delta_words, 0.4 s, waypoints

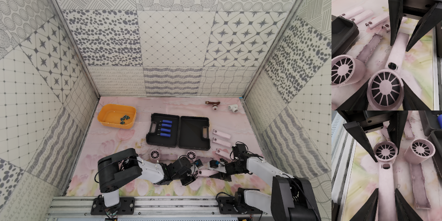R 255 847 267, -70 71 4, 6 1 100, 32. L 155 853 269, 70 67 24, 33 0 -95, 58. Camera 886, 1 77 64, 100 -1 0

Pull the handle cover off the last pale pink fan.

R right 9 up 32 tipaway 0 close 16 L left 21 down 21 near 6 tipnear 1 tipleft 6 close 17
